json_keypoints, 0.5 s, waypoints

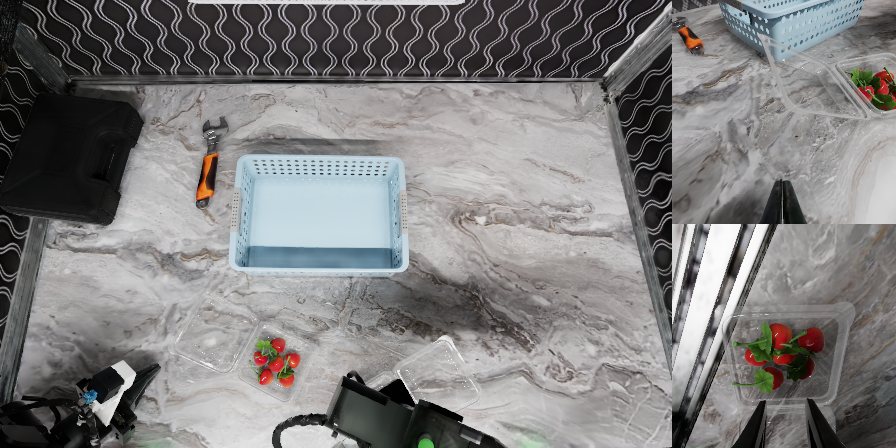R 110 -61 76, 2 4 -100, 87 48 4, 28. L 178 308 45, 66 -58 -47, -67 -75 -1, 0. Camera 179 29 772, 32 -2 -95, -1 -100 2
{"right": {"points": [107.2, -65.5, 196.2, 88.9, -72.4, 75.4, 131.3, -49.0, 77.3]}, "left": {"points": [98.6, 378.0, 102.3, 170.9, 300.4, 45.3, 184.3, 315.4, 45.4]}}

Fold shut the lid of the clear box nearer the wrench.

{"right": {"points": [117.8, -53.1, 253.9, 119.3, -46.1, 131.8, 150.5, -12.4, 143.3]}, "left": {"points": [98.6, 378.0, 102.3, 171.0, 300.4, 45.4, 184.3, 315.4, 45.5]}}
